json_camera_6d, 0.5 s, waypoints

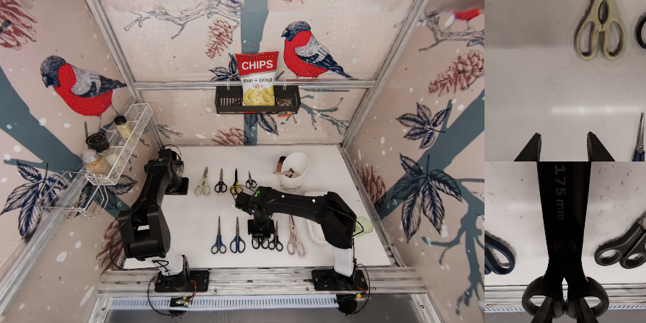R 74 323 801, 2 85 53, 100 -1 -1, 18. L -272 138 869, 1 49 87, 100 0 -1, 38. Camera 883, 0 -65 -76
{"right": {"position": [0.074, 0.323, 0.801], "rotation": [0.007, -0.532, 0.847, 1.000, -0.010, -0.014], "gripper": 0.018}, "left": {"position": [-0.272, 0.138, 0.869], "rotation": [-0.001, -0.870, 0.492, 1.000, -0.003, -0.005], "gripper": 0.038}}

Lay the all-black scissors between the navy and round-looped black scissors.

{"right": {"position": [0.063, 0.345, 0.826], "rotation": [-0.008, -0.532, 0.847, 1.000, -0.011, 0.003], "gripper": 0.000}, "left": {"position": [-0.272, 0.137, 0.869], "rotation": [-0.001, -0.871, 0.492, 1.000, -0.003, -0.005], "gripper": 0.038}}
